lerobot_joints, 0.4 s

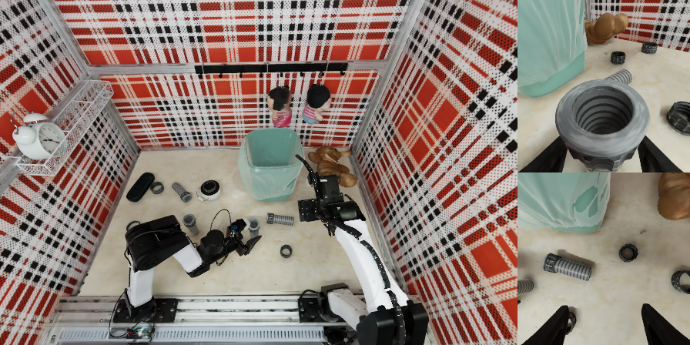R joints 9 62 56 -49 -1 -1, 283 -258 186, 56 10 -82, 17 -99 0, 72. L joints -54 115 27 75 0 1, 258 -52 55, 57 -79 -23, -81 -59 0, 63. Camera -129 -86 890, 63 1 -78, 0 -100 -2
{"right_j1.pos": 9.4, "right_j2.pos": 62.2, "right_j3.pos": 56.4, "right_j4.pos": -49.3, "right_j5.pos": -0.9, "right_j6.pos": -0.8, "right_grip.pos": 75, "left_j1.pos": -54.0, "left_j2.pos": 115.5, "left_j3.pos": 27.2, "left_j4.pos": 75.0, "left_j5.pos": 0.2, "left_j6.pos": 0.6, "left_grip.pos": 66}

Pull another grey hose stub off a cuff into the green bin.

{"right_j1.pos": 9.4, "right_j2.pos": 62.2, "right_j3.pos": 56.4, "right_j4.pos": -49.3, "right_j5.pos": -0.9, "right_j6.pos": -0.8, "right_grip.pos": 75, "left_j1.pos": -54.0, "left_j2.pos": 115.5, "left_j3.pos": 27.2, "left_j4.pos": 74.7, "left_j5.pos": 0.2, "left_j6.pos": 0.6, "left_grip.pos": 61}
